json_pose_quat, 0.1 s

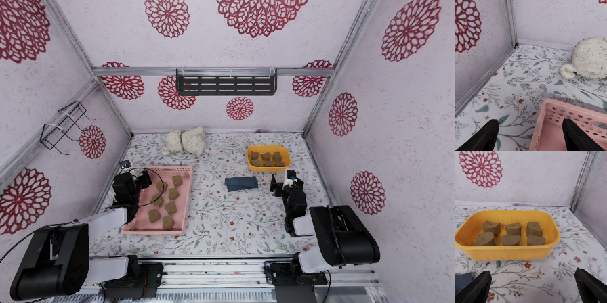R 364 -308 107, 98 -6 -19, -5 -100 5, 88. L 381 376 125, 88 30 -36, 32 -95 -1, 67. Camera -52 -41 799, 64 -1 -77, -1 -100 0
{"right": {"position": [0.364, -0.308, 0.107], "rotation": [0.034, 0.771, -0.004, 0.635], "gripper": 0.088}, "left": {"position": [0.381, 0.376, 0.125], "rotation": [0.094, -0.814, -0.133, -0.558], "gripper": 0.067}}

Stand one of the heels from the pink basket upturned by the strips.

{"left": {"position": [0.364, 0.347, 0.133], "rotation": [0.086, -0.876, -0.121, -0.459]}}
